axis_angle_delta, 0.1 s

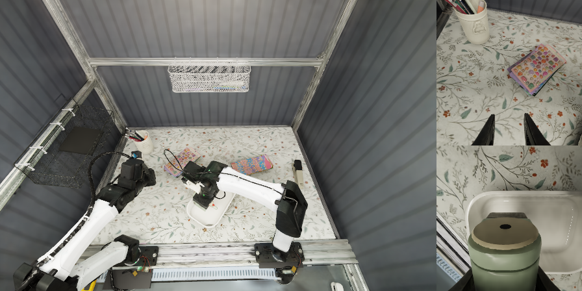R 180 2 146, 8 16 -98, 84 -55 -2, 52. L 294 253 184, 76 1 -65, 10 -99 10, 29. Camera -126 -47 876, 64 -1 -77, -2 -100 0

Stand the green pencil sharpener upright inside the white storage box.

right position: 0.0 -0.1 -1.4; rotation: -0.94 -0.24 -0.25 2.0; gripper: 3.8
left position: 0.0 0.0 0.0; rotation: 0.39 0.92 -0.08 0.1; gripper: 3.0
